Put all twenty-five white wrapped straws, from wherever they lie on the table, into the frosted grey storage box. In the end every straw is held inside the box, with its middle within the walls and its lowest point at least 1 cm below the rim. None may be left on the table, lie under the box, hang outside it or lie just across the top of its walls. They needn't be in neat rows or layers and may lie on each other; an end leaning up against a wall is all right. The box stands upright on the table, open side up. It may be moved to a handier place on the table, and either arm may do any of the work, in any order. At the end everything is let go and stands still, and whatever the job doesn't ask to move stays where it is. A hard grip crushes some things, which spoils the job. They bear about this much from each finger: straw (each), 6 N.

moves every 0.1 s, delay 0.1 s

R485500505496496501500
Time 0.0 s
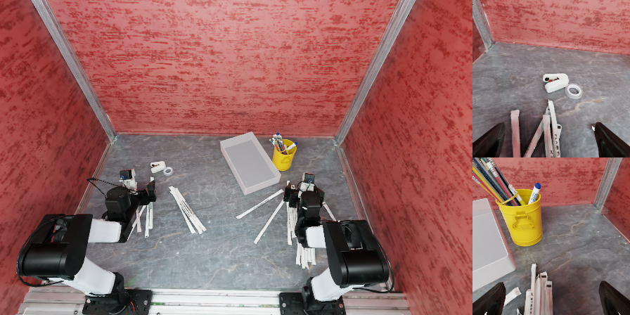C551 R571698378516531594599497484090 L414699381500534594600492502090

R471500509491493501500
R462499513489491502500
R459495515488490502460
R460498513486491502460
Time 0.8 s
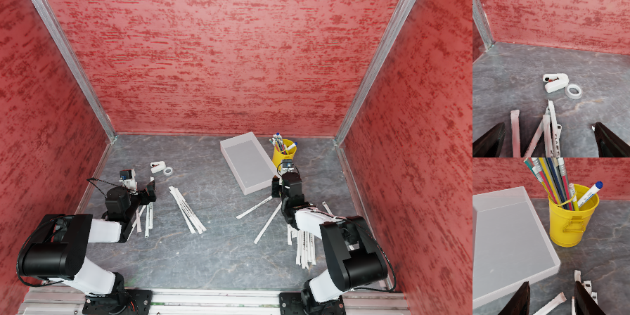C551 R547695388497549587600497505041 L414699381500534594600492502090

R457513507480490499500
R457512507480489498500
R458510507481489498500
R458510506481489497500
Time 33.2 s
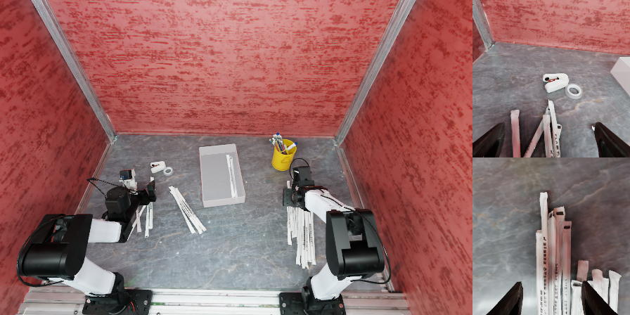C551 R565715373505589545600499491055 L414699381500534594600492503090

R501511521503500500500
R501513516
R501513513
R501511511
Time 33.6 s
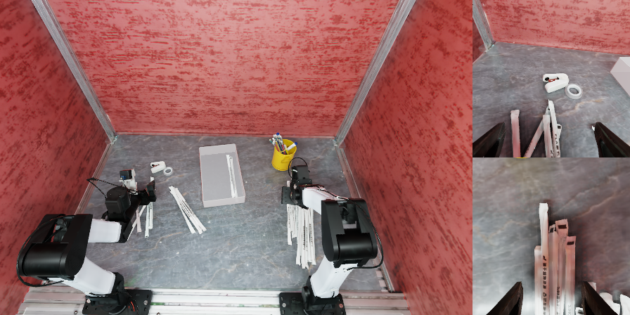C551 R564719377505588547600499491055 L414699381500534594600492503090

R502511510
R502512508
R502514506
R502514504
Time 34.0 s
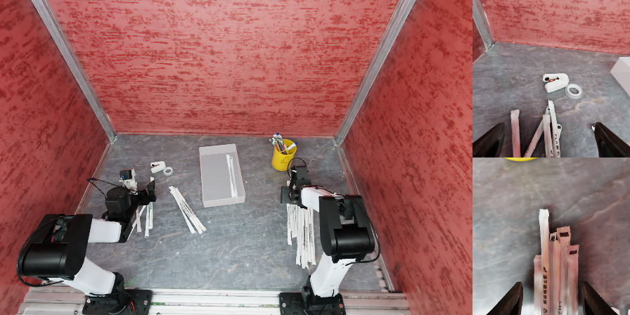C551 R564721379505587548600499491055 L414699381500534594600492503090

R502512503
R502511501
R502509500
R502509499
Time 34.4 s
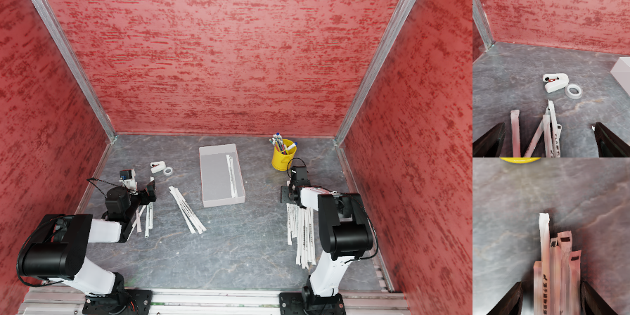C551 R564722380505587550600499491055 L414699381500534594600492503090

R502510499
R502509499
R502509498
R501509496497501500500
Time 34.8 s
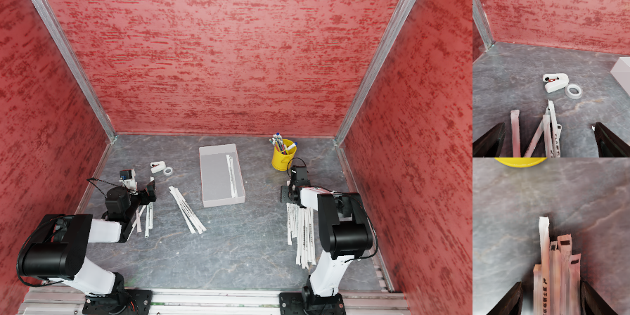C551 R565722381505586551600499491055 L414699381500534594600492503090

R501509495496501500500
R501509494496501500500
R501509494496501500500
R501509493496501500500
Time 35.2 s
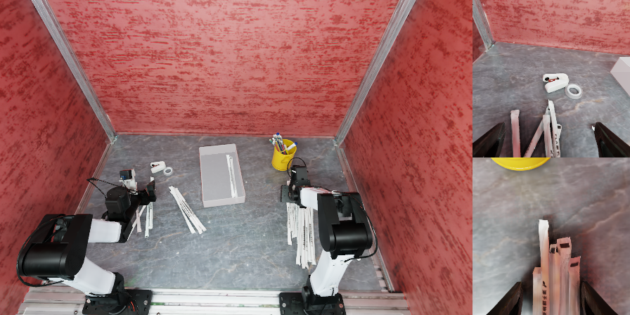C551 R565722381505586551600499491055 L414699381500534594600492503090

R500509493496500500500
R500509493496500500500
R500509493496500500500
R495504493496500501500
R489499493495500501500
R483499494496500501500
R479499495496501500500
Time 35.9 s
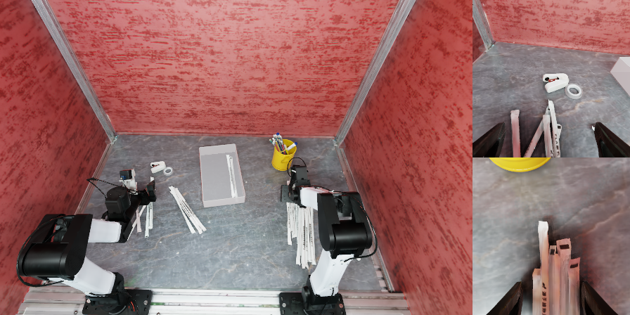C551 R564722382506586551600499491055 L414699381500534594600492503090

R479499496
R481499497
R490499487
R495499478
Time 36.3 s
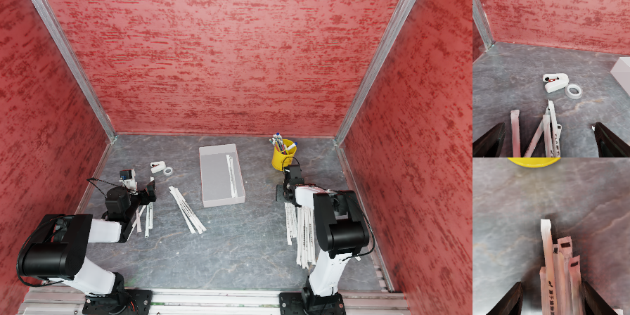C551 R560722381506587550599499490055 L414699381500534594600492503090

R498499464
R501499451
R501499461
R500499463
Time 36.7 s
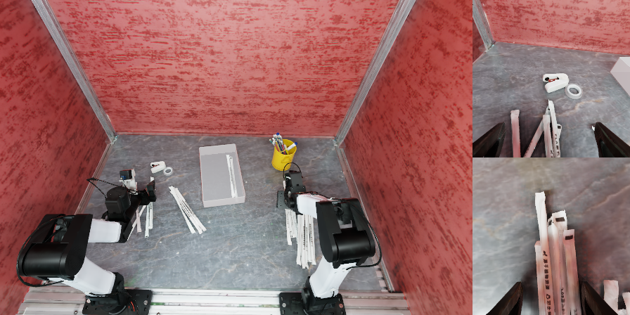C551 R561722371506586550599499490055 L414699381500534594600492503090

R500498463
R500501467
R499504478
R497503490
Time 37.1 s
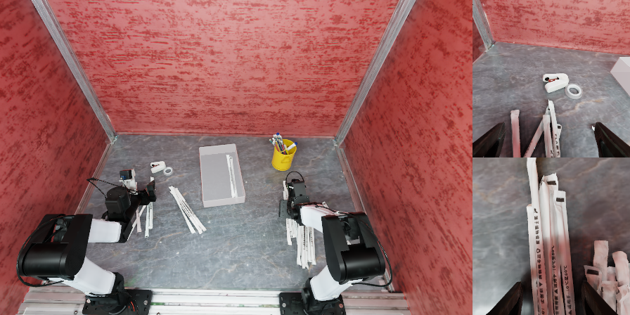C551 R562722364506586550599499490055 L414699381500534594600492503090

R497503491
R497504490498499501495
R497504490498500501495
R497504490498500501495
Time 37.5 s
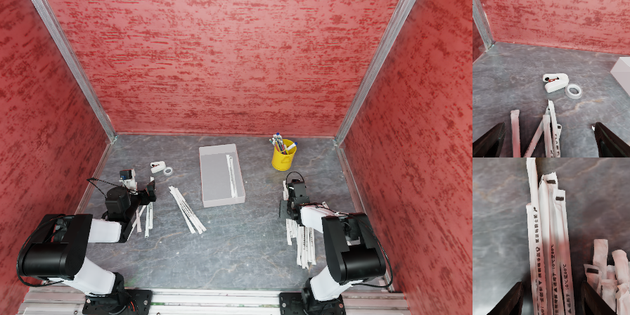C551 R562722364506586550599499490052 L414699381500534594600492503090

R497503490497499501495
R496504490497499501495
R496504490497499501495
R496503491497499501495
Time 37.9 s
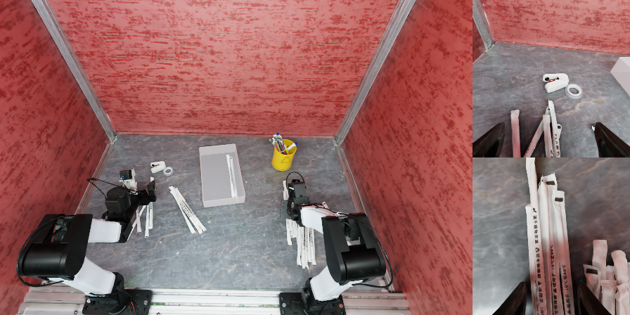C551 R562722365507586551599499490047 L414699381500534594600492503090

R496503491497499501495
R496503491497499501495
R496503491497499501495
R496503491497499501495
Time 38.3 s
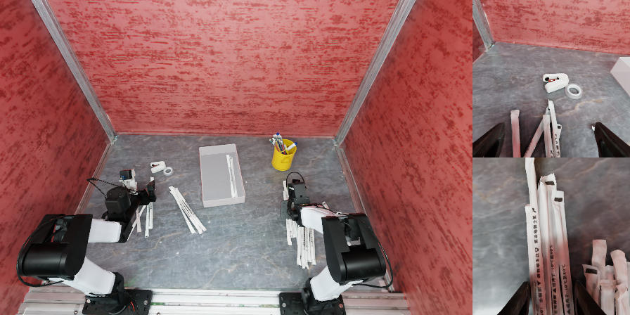C551 R562722364507586551599498489040 L414699381500534594600492503090

R496503492497499501495
R497503493497499501495
R498503494498499501495
R498503495498499501495
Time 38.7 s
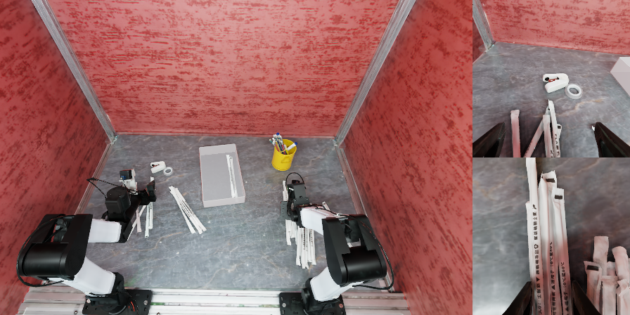C551 R561722363506586550599499490034 L414699381500534594600492503090

R498503496498499501495
R498503496498500500495
R498503497498500500495
R499503497498500500495
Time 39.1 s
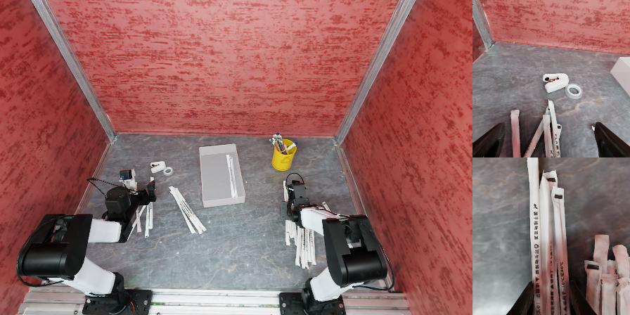C551 R561722363506586550599499490031 L414699381500534594600492503090

R499503497498499501495
R499497498499499501509
R498490499501499501500
R498485501503499501500
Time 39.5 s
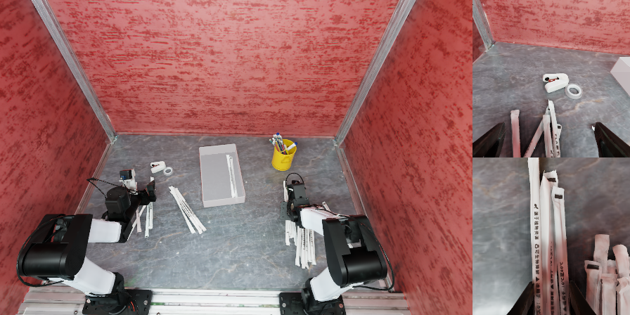C551 R561722362505587549600499490030 L414699381500534594600492503090

R499479506506500501500
R501464511508501500500
R503450516509502500500
R503450522511502499500
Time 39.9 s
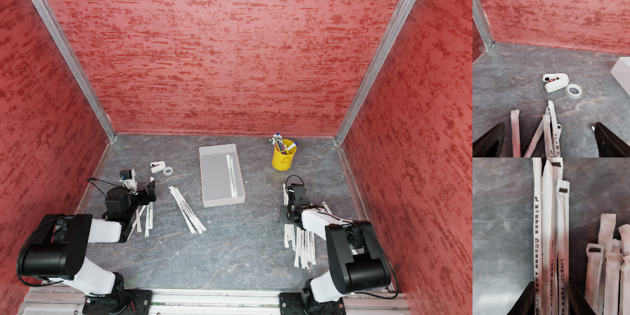C551 R560720356503590543600501492030 L414699381500534594600492503090

R503456528513502499500
R504469526512502498500
R504476523511502498500
R504474526513501499500
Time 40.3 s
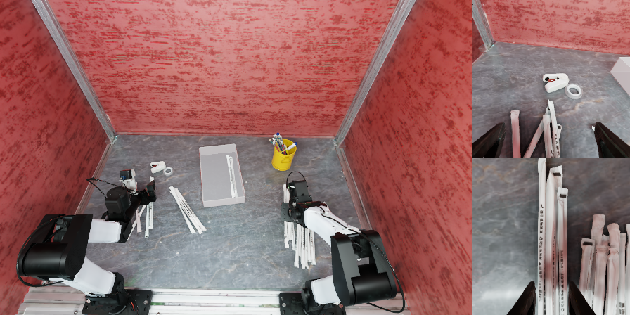C551 R559716356502590543600501492030 L414699381500534594600492503090

R503473528514501499500
R503474528514501499500
R502477524512501499500
R503486516509501498500
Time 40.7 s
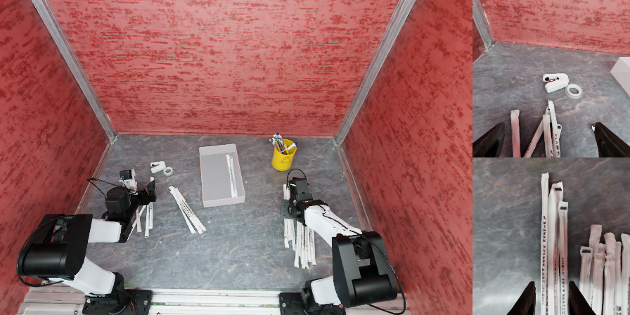C551 R559711362502587550600502492030 L414699381500534594600492503090

R503494508504501498500
R502499502
hold
hold
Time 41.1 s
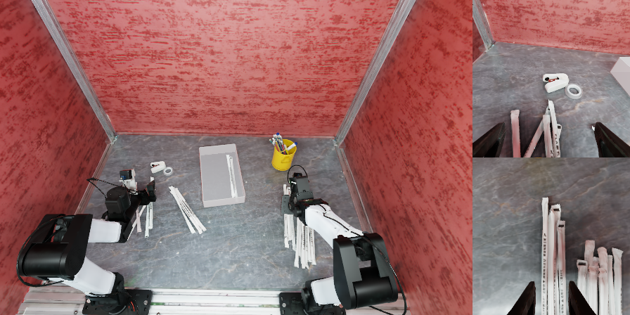C551 R560709364504584554600501491030 L414699381500534594600492503090

hold
hold
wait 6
R500501499499500500516
R500501499500500500516
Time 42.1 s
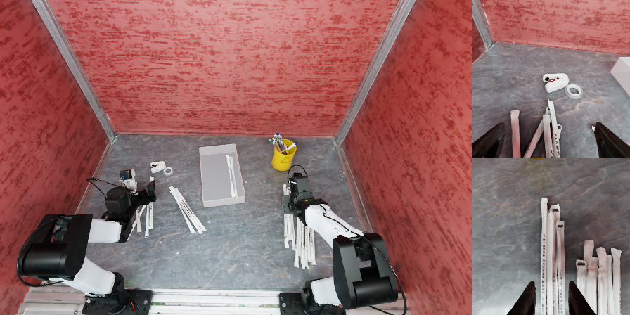C551 R560709364504584554600501491036 L414699381500534594600492503090

R500501499500500500510
hold
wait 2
R501515505497500500500
R501529511494500500500
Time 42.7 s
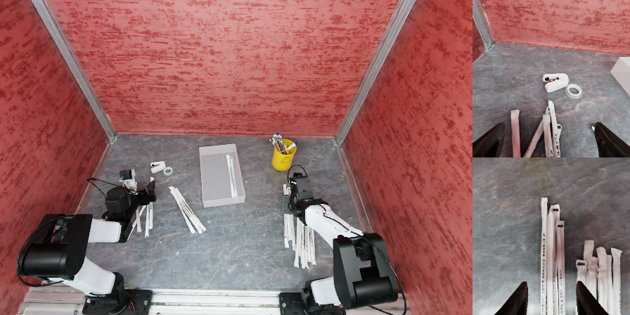C551 R560709364504584553600501491045 L414699381500534594600492503090

R500533513493500499500
R500525511496499500500
R499512511
R499506511504500501500
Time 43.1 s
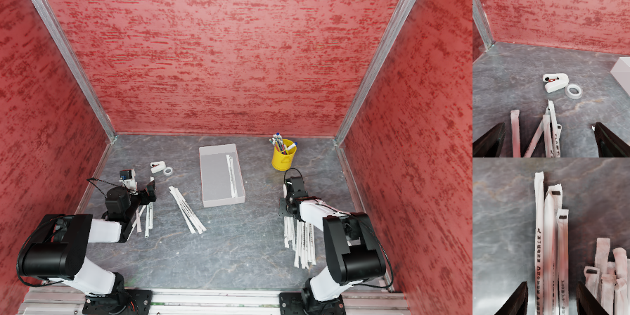C551 R560719365506589546600498491045 L414699381500534594600492503090

R499509508503500501500
R500511503
R500512500
R501512498
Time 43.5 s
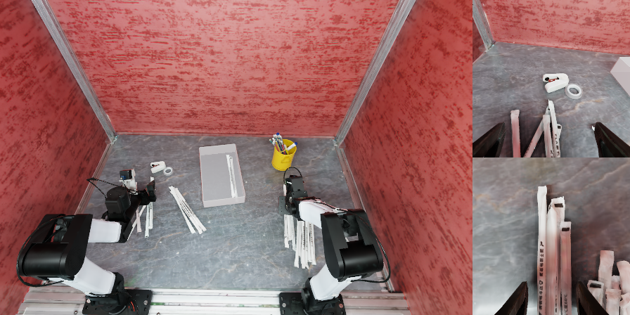C551 R560720368505587549600499491045 L414699381500534594600492503090

R501512497
R501511497
R501510496
R501509496498500501495
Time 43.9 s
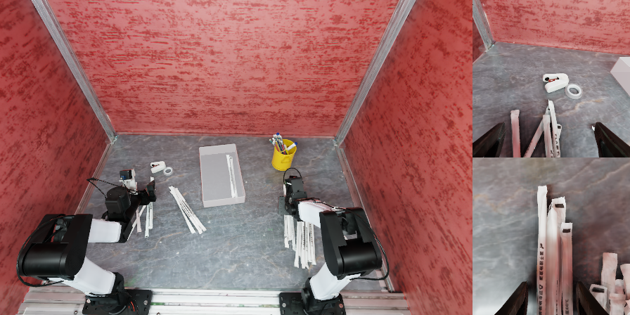C551 R560721368505587550600499491045 L414699381500534594600492503090

R501509495498500501495
R501509495498500501495
R501509495498500501495
R501507495498500501495
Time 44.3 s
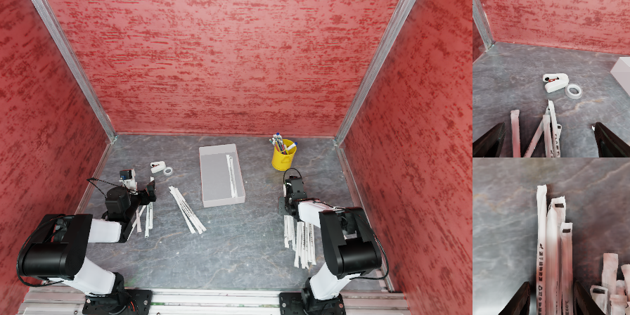C551 R560722368505586550600499491039 L414699381500534594600492503090

R500506496498500501495
R500506495497500500495
R500506495497500500495
R499506494497499500495
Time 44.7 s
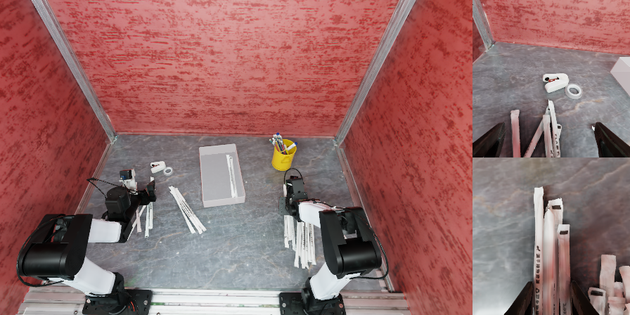C551 R561722368506586551600499490032 L414699381500534594600492503090

R499506494497499500495
R498506494497499501495
R498506494497499501495
R498506494496499501495
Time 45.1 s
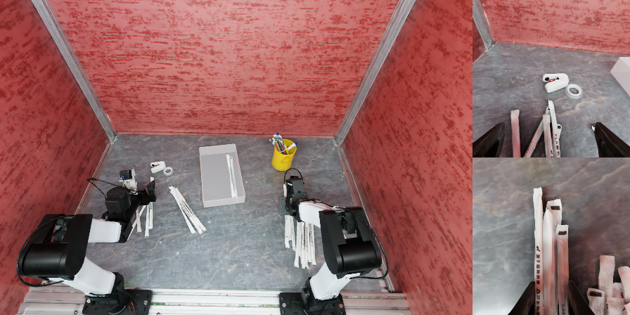C551 R561722369506586551600499490028 L414699381500534594600492503090

R498506494496499501495
R498499495498499501509
R498493496499499501500
R498487498501499501500
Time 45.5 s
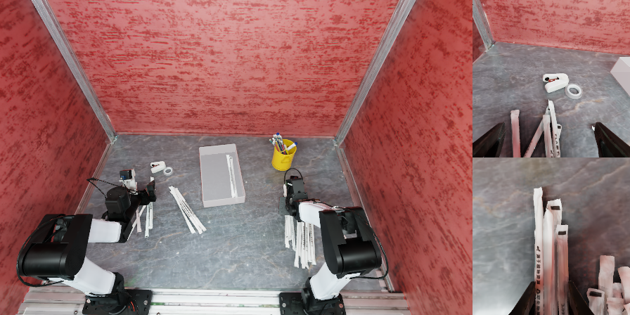C551 R561722369506586551600499490028 L414699381500534594600492503090

R497481500503499502500
R498466501504500501500
R499452504505500501500
R500454508506501500500
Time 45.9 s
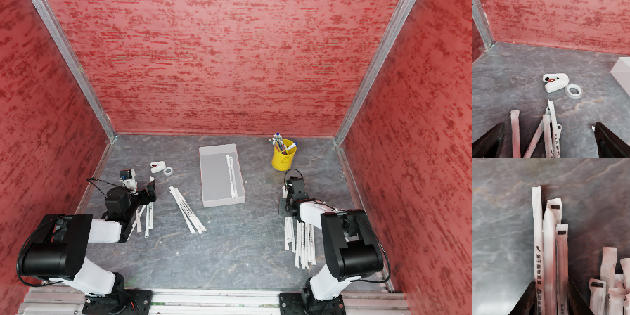C551 R560719365504588548600500491028 L414699381500534594600492503090

R499461513507500500500
R500474510506501500500
R500480508505501500500
R500479510506501500500
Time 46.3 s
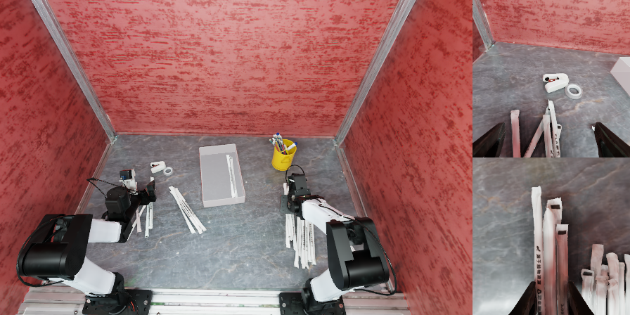C551 R560715365504588548600500491028 L414699381500534594600492503090

R500478512507501500500
R500478513508500500500
R499483511506500500500
R500491506504500500500
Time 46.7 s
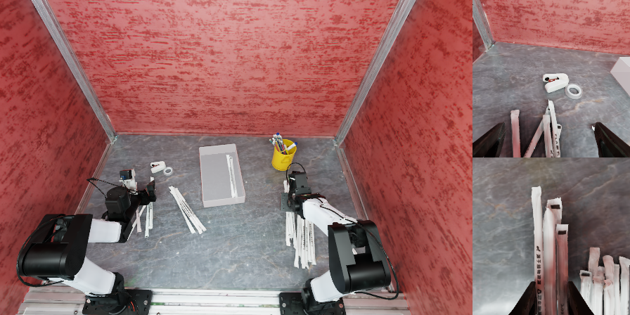C551 R560710368503585552600501491028 L414699381500534594600492503090

R501498503
hold
hold
hold
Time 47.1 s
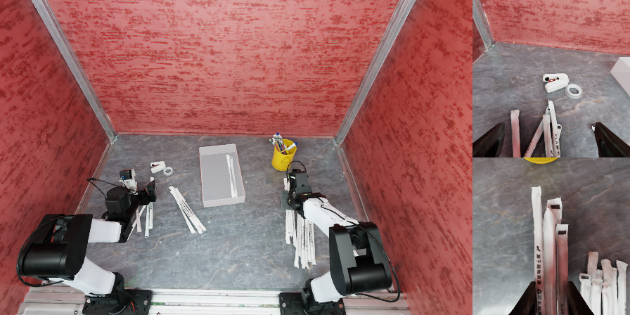C551 R559710368503585553600502492028 L414699381500534594600492503090

hold
hold
R501502499
R501502498
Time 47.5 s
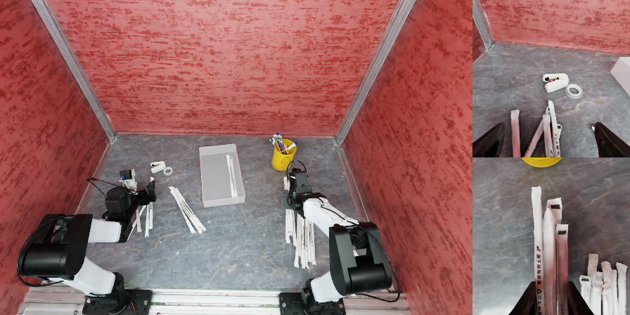C551 R559709369503584554600502491028 L414699381500534594600492503090

R501502498
R501502498
R500487499499500499500
R498472500499499498500
R484460511499497497500
R470453523501495497500
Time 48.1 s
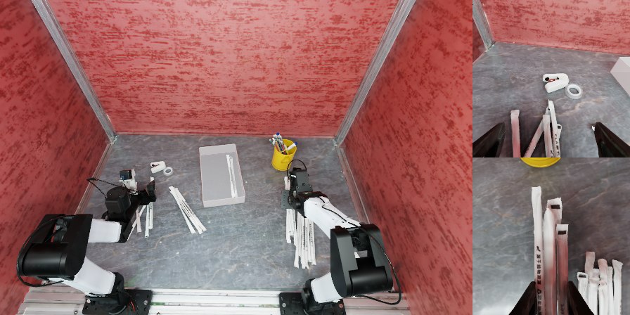C551 R560704370504584554600500491028 L414699381500534594600492503090

R461468525499495496500
R460491521496496496500
R465508517493498496500
R479511510494500497500
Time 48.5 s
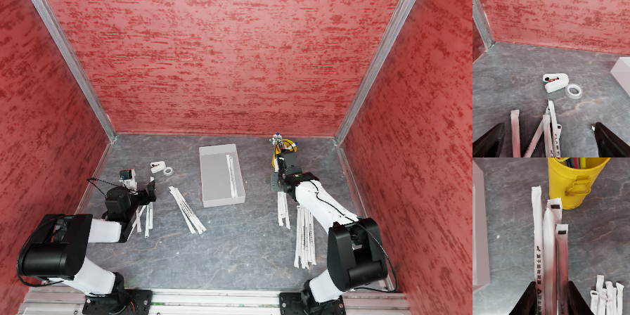C551 R547694380503582557600497499028 L414699381500534594600492503090

R477505514496500497500
R473501519498500497500
R464500526499498497500
R472503517
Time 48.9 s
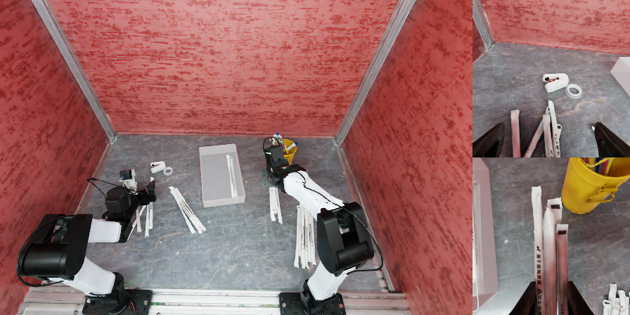C551 R539694387503583556600495502028 L414699381500534594600492503090

R474505516498499498500
R472504518498499497500
R464503525498499497500
R471505516498499498500
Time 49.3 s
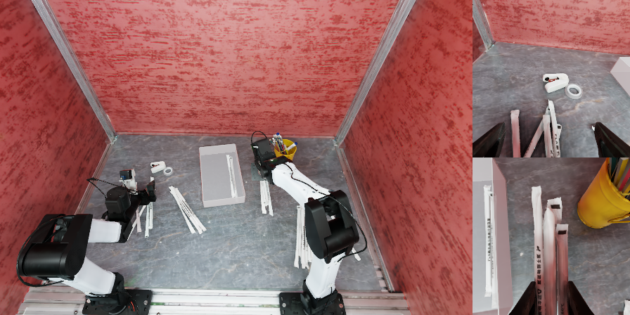C551 R530694394503582557600493505028 L414699381500534594600492503090

R472507514497499497500
R473507515497499497500
R466506524498498496500
R474508515498498497500
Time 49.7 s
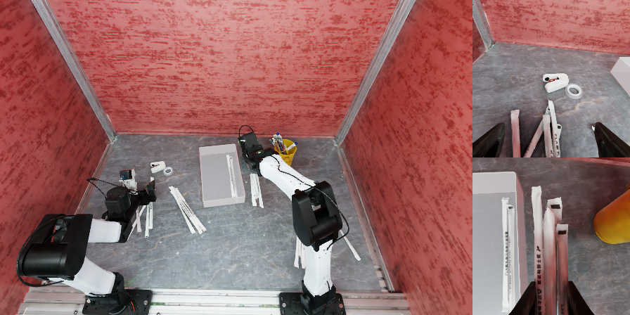C551 R521693401503582558599491507028 L414699381500534594600492503090

R472511512497498496500
R472512513496498496500
R465511523498498496500
R473513513497498496500
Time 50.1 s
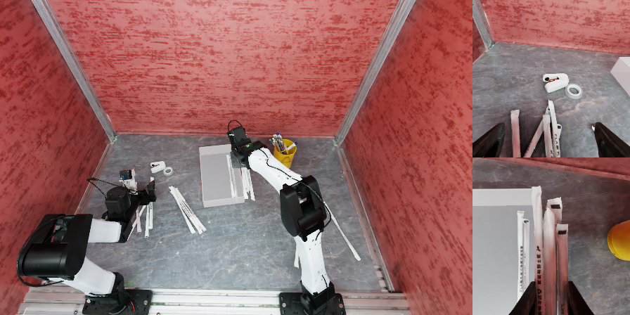C551 R512693409502581559599490510028 L414699381500534594600492503090

R476523509496498496500
R477530508496498495500
R473533515497498495500
R477544510497498496500
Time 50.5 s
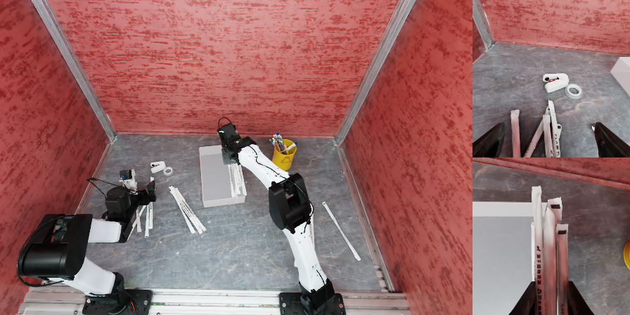C551 R504698415502581559599488512028 L414699381500534594600492503090

R483551503496498496500
R491540498497499497500
R494535500
R495534499
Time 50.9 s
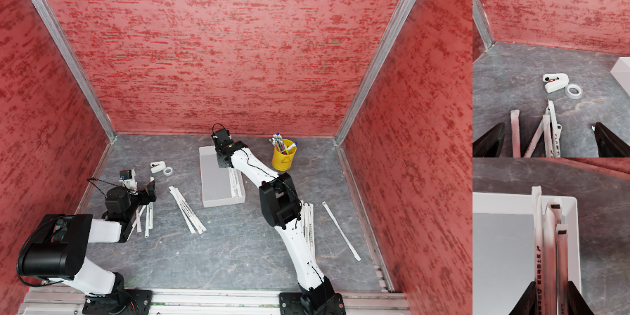C551 R501707416503582557598487514028 L414699381500534594600492503090

R495529499499500498514
R495524498499500498514
R495519498499500498509
R495517497
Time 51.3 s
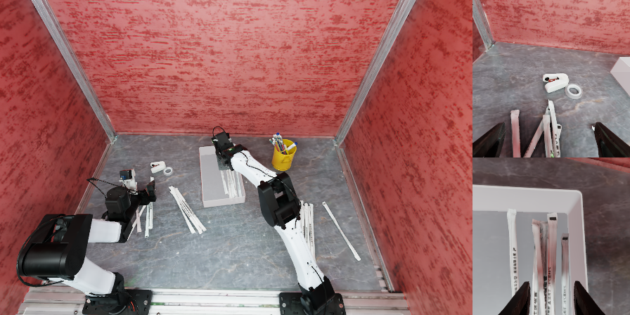C551 R501710416503581558598487513041 L414699381500534594600492503090

R496517496498500498500
R496518495497499498500
R497501495497499498500
R498482496
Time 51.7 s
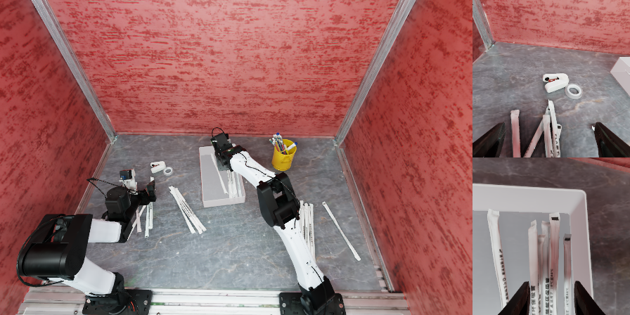C551 R500713416504582558598486514041 L414699381500534594600492503090

R500455498
R500433501
R501448499
R505476494497501498500
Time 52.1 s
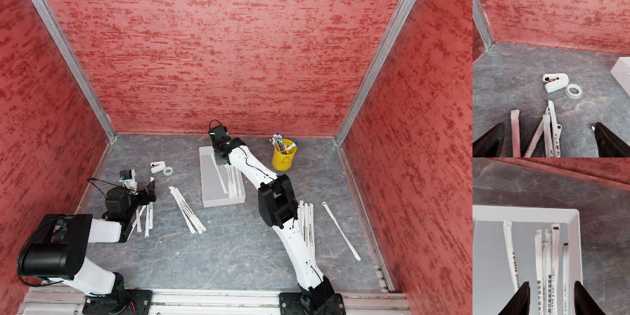C551 R498694419501579562598488514041 L414699381500534594600492503090

R509506489493501496500
R508515489493500496500
R505508494496500498500
R504502496
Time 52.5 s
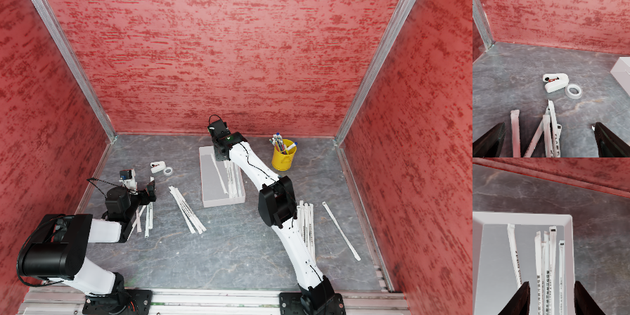C551 R499697416504582557598485514041 L414699381500534594600492503090

R502496498
R501496499
R500495499
R500495500
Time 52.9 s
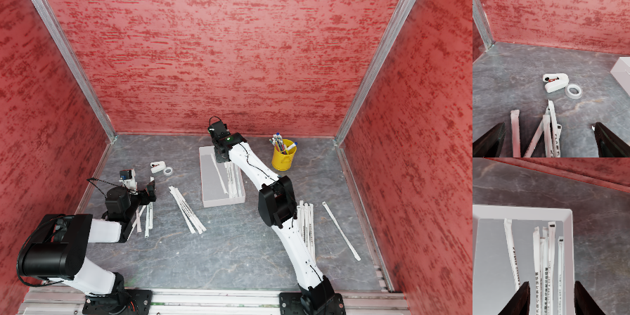C551 R500698415504583556598485515041 L414699381500534594600492503090

R500495500
R500495500
R499495500
R499495500
R499496500
R499496500
R501495500
R505492499500500500500
R511488498500501501500
R519482497
R529477496500502501500
R538472497501503502500
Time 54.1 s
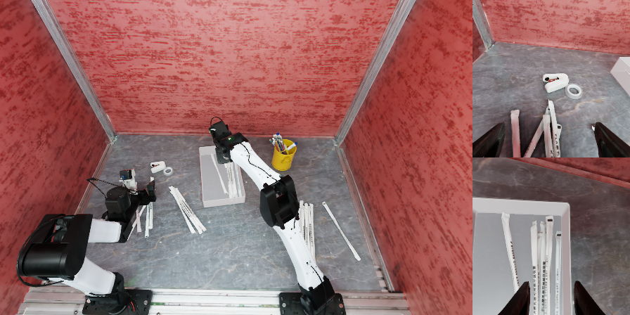C551 R503696412505584554598485515041 L414699381500534594600492503090

R543470496501504502500
R547472490500503502500
R549473486500503503500
R551476479500503503500
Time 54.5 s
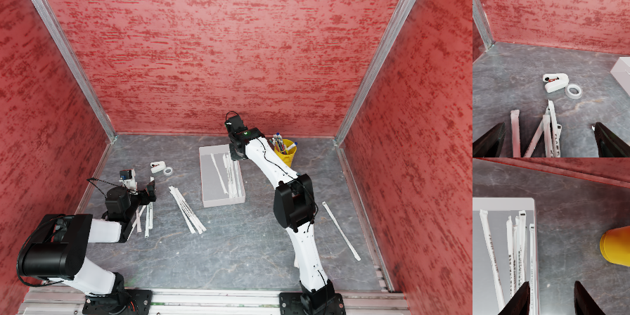C551 R519687408507585552599486510041 L414699381500534594600492503090

R553477475501503503500
R553480470501503503500
R553483466501503504500
R552488461501503504500
